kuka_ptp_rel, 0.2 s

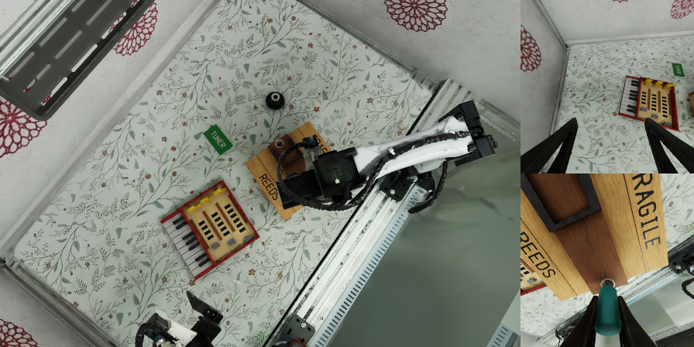R joints 52 99 89 -85 -2 95, 175 -65 161, -3 -4 -100, -67 -74 5, 23. L joints 14 50 49 -41 14 13, 270 330 227, 76 -7 -64, -10 -100 -1, 89. Camera 219 106 985, 11 -15 -98, -81 -59 0

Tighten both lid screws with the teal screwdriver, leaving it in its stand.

R: PTP_REL {A1 -0.08, A2 -0.65, A3 0.03, A4 -0.04, A5 -0.30, A6 0.26}
R: GRIP(12.6)
L: GRIP(89.4)
